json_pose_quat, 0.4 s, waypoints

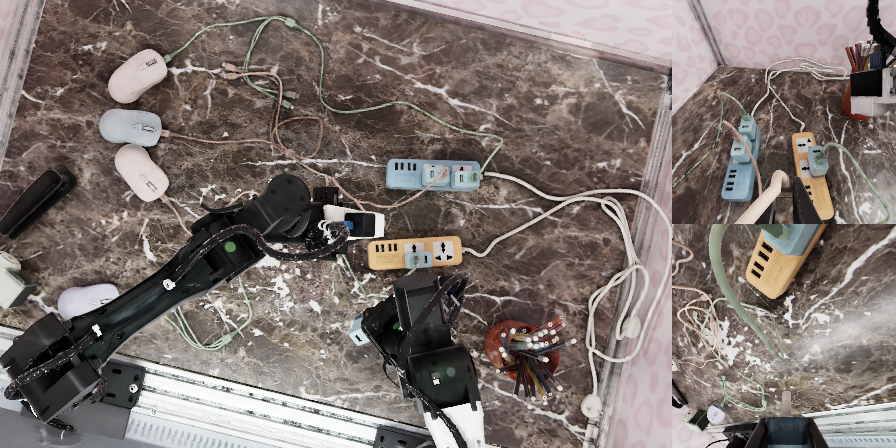R 219 -143 154, 6 37 -93, -60 -73 -33, 26. L 359 -109 204, 21 -89 -40, -98 -21 -5, 14. Camera 305 -52 1169, 4 0 -100, 24 -97 1
{"right": {"position": [0.219, -0.143, 0.154], "rotation": [0.186, -0.929, 0.317, 0.033], "gripper": 0.026}, "left": {"position": [0.359, -0.109, 0.204], "rotation": [0.329, 0.643, -0.536, 0.437], "gripper": 0.014}}

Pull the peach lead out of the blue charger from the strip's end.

{"right": {"position": [0.212, -0.130, 0.143], "rotation": [0.154, -0.964, 0.179, -0.118], "gripper": 0.000}, "left": {"position": [0.360, -0.109, 0.161], "rotation": [0.319, 0.649, -0.564, 0.398], "gripper": 0.000}}
